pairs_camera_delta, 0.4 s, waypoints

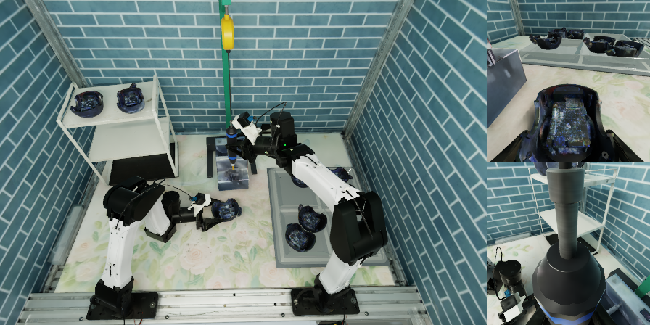R -40 -62 812, -90 -10 42, 36 -73 59, 33. L -93 183 958, 96 -6 27, 22 76 -61, 76. Camera 896, 1 -62 -78

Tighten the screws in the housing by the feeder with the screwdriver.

R: position x=+0 y=-1 z=+0 rotation rx=+0.1 ry=+0.0 rz=+0.0 grip=-13 | L: position x=+3 y=+4 z=+2 rotation rx=-0.2 ry=+0.6 rz=+1.0 grip=-12
